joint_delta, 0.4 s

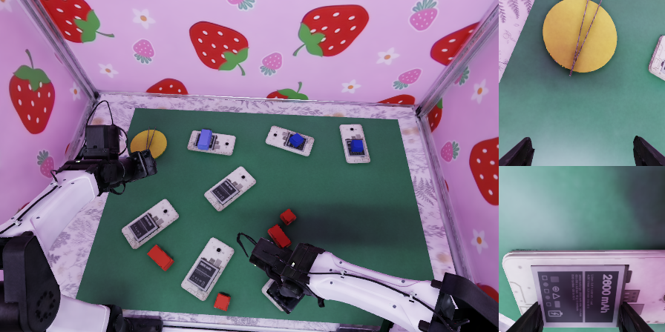R joints 61 91 48 -50 0 11, 117 -97 22, -1 -2 -100, 75 -66 0, 63. L joints 4 93 60 -25 3 -18, 399 321 93, 52 -1 -86, 30 -93 20, 85. Camera 26 -3 805, 48 2 -88, 4 -100 0

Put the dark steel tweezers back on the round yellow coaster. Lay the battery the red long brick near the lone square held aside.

R478447537408501457485 L452420500139479253499
